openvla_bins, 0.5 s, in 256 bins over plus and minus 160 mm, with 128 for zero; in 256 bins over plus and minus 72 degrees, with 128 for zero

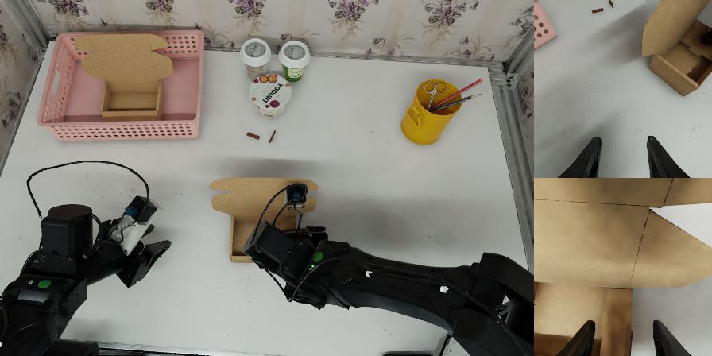R 50 107 831, -4 -22 97, 100 -6 3, 49. L -201 109 791, 53 -19 83, 71 62 -32, 40. Camera 842, 0 -44 -90

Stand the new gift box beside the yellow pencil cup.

128 130 131 128 128 127 104 128 128 129 128 128 128 117
